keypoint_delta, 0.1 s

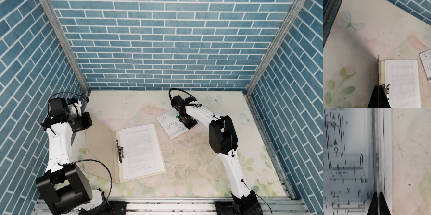R 184 877 579, 31 93 18, 52 -1 -85, 2. L -337 692 472, 15 78 61, 91 -34 21, 3. Camera 896, 1 78 63, 100 -1 0

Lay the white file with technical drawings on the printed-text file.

R502462500491504492487505499 L499500501492501499500498501
